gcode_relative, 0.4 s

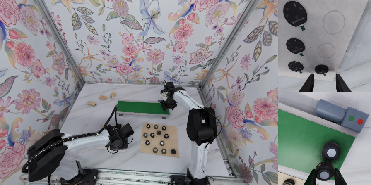R 441 -201 72, 17 7 -98, 34 -94 -1, 30. L 169 96 29, 9 -5 -100, 16 -99 6, 37. Camera -44 -36 809, 65 4 -76, 6 -100 -1

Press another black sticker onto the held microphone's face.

T1 G91 G1 X0.0 Y0.0 Z0.0 A0.3 B-0.2 C0.0 S18.5
T2 G91 G1 X0.4 Y0.4 Z0.5 A0.0 B0.0 C0.0 S36.9
